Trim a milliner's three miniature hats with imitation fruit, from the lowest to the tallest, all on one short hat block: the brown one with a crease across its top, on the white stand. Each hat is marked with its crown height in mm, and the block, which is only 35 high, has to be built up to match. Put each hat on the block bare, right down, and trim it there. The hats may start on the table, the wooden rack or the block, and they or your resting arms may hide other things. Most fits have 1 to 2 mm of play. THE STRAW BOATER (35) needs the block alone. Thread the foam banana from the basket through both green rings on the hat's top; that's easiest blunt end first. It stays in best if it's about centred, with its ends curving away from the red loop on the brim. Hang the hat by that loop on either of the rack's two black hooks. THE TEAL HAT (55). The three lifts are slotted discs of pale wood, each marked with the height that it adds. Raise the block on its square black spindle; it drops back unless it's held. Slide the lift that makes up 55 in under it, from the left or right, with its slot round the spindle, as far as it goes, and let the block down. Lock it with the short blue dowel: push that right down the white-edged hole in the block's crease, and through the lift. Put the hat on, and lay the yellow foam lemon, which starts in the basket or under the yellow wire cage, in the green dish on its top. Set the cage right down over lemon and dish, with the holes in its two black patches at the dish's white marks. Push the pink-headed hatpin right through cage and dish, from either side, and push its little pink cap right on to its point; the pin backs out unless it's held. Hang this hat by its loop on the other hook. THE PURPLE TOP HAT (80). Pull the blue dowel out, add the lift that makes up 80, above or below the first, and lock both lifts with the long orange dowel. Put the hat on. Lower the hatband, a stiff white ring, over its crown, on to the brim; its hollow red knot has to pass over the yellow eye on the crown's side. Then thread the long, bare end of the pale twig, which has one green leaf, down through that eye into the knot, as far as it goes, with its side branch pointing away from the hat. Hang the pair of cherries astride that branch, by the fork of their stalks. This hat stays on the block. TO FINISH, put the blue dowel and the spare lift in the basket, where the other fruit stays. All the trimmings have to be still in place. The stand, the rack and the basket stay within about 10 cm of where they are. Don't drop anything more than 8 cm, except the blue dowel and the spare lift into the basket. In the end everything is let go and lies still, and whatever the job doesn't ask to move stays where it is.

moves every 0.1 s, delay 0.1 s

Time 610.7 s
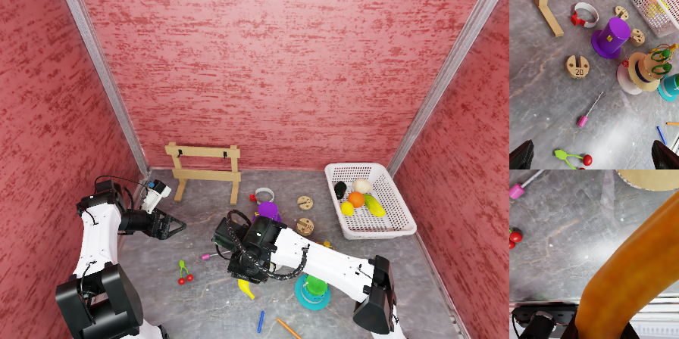C546 R495678323485599504597515480023 L442665359566565538573459445091

R465511489500490499490
R475509490500492499490
R487514499500494498490
R498516508500497497490
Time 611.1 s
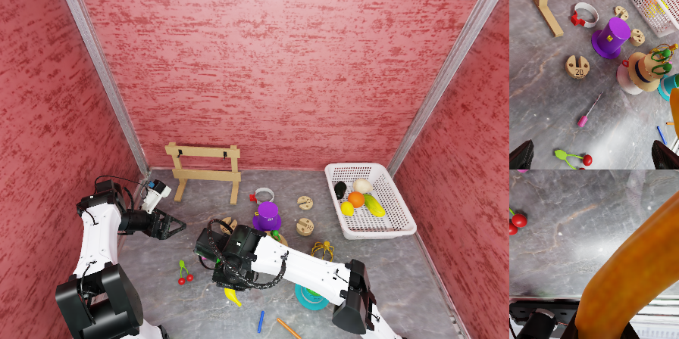C546 R485683319486599502598514487023 L442665359566565538573459445091

R498518514500498497490
R497517512500498497490
R500513516
R503505517
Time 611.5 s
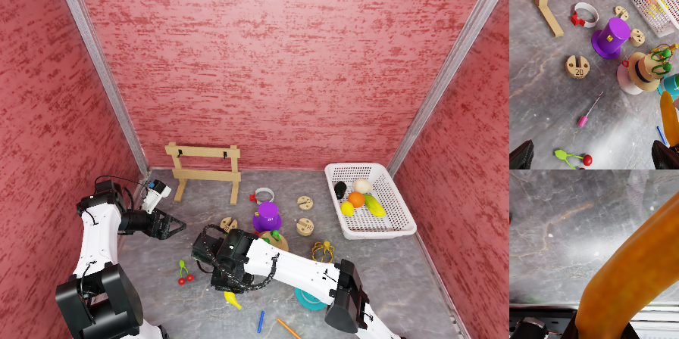C546 R485690320491600500599509490023 L442665359566565538573459445091

R505502518501500501490
R505502515
R504499513
R505499512
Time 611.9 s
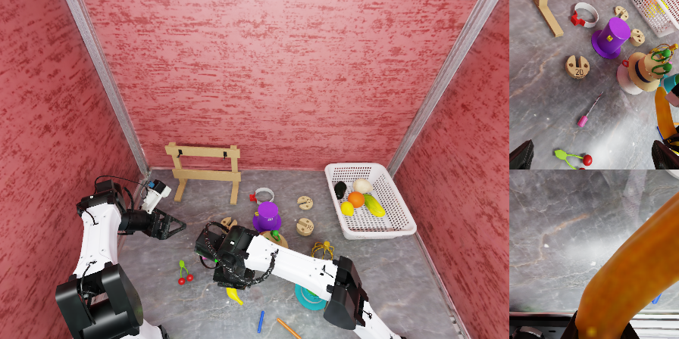C546 R486691323492600500599508489023 L442665359566565538573459445091

R507498512
R508496513
R506493512502499502490
R503489510502499503490
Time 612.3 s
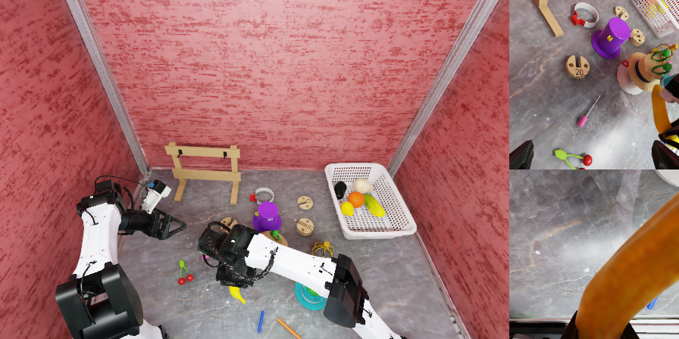C546 R488694324494600499599506489023 L442665359566565538573459445091

R501486508503499504490
R501486508503499504490
R501486507502499504490
R501485507502500504490
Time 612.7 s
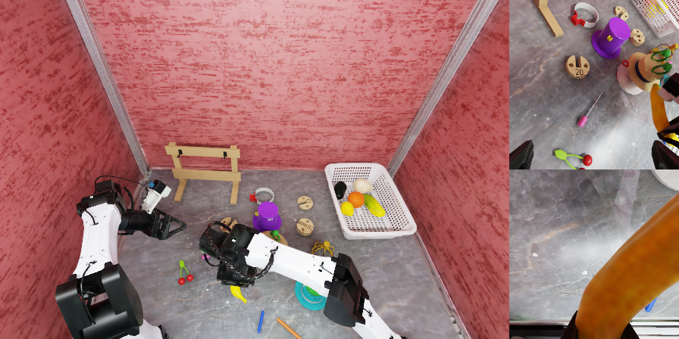C546 R489694325494600499599506490023 L442665359566565538573459445091

R501486507502500504490
R500490504502500503490
R499495502
hold
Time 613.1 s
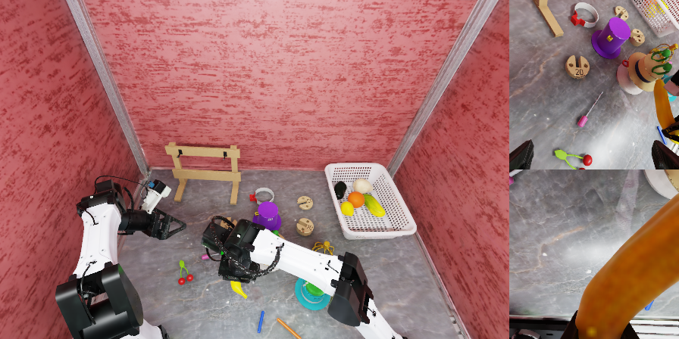C546 R489690327490600501599510490023 L442665359566565538573459445091

R500504499
R500504499
R500504500
R500503500
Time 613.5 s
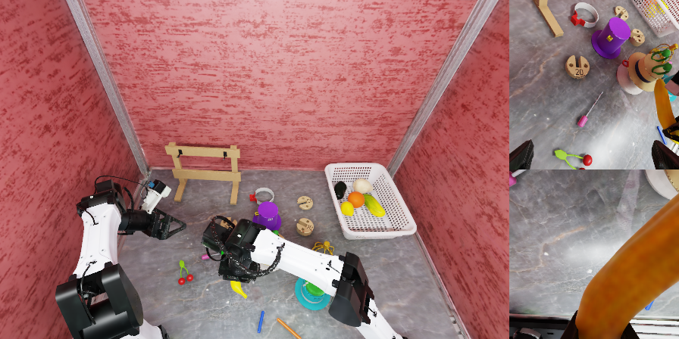C546 R489690327490599501599510490023 L442665359566565538573459445091

R500503500
R500503500
R500503500
R500503500
R500503500
R500503500
R501503500
R501502501
R500502501
R500502500
hold
R502501501500499499490
R504502502501498498490
R506502502501496498490
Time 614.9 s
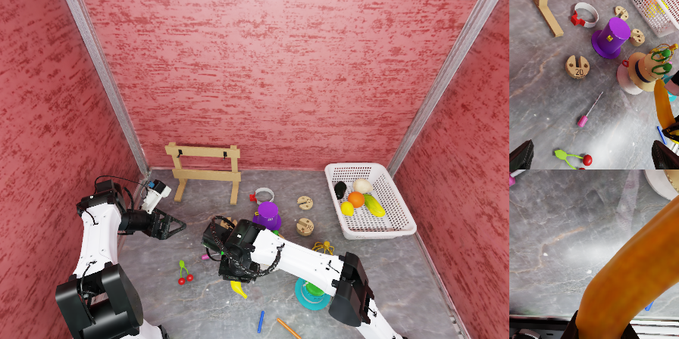C546 R489690327490600501599510491023 L442665359566565538573459445091

R507502502502495498490
R508501502502494497490
R508498503502494499490
R507494505502495500490
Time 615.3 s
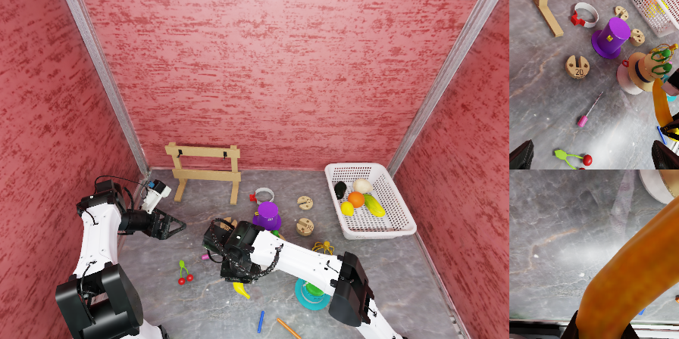C546 R491692327493600502600507495023 L442665359566565538573459445091

R509494506502496500490
R509490508502497501490
R509489508502498502490
R509487509503499503490
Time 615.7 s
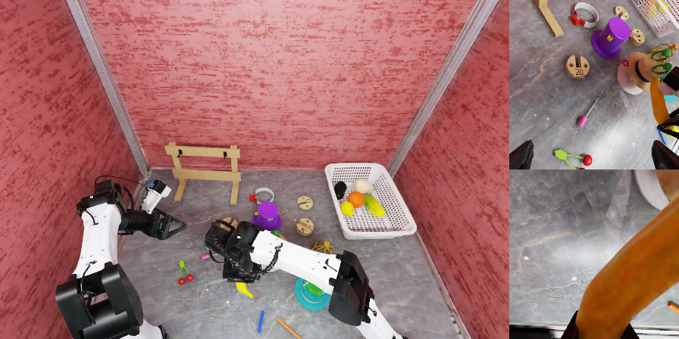C546 R492694328496600501600504499023 L442665359566565538573459445091

R511486510503499503490
R510486510502500502490
R511486512
R513486515503501501490
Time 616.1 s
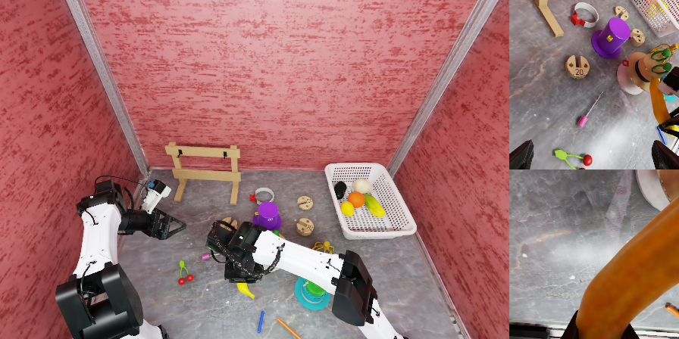C546 R493694327494600501600506501023 L442665359566565538573459445091

R516486516503501501490
R518487518503501501490
R520487520504501500490
R521488522504502500490
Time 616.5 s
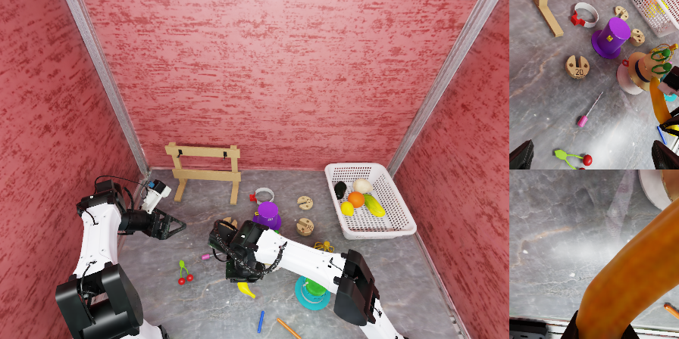C546 R493694327493600499600507504023 L442665359566565538573459445091

R522489523505503499490
R500500500500500500490
R500500500500500500490
R501500502
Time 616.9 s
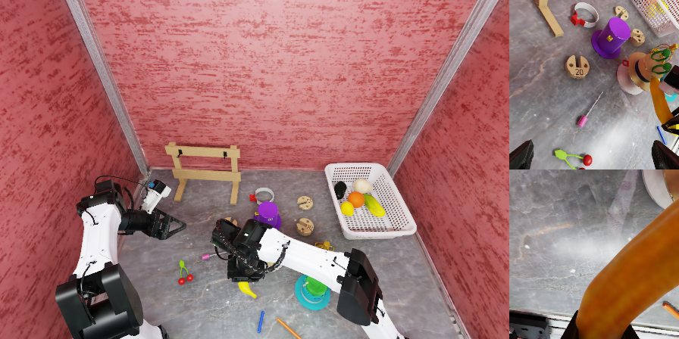C546 R494693327490600497599510505023 L442665359566565538573459445091

R501500502
R501500502
R501500502
R501500502
R501500502
R502500502
R500498502501502499490
R499497503501503498490
R498496503502504498490
R497494503502505498490
R498493502503505498490
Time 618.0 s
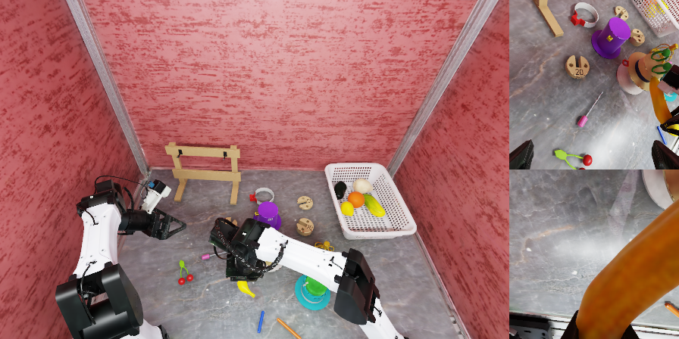C546 R493693328491600497600509502023 L442665359566565538573459445091

R498492502503505497490
R499492502503505497490
R500493502503505496490
R502495499502504497490
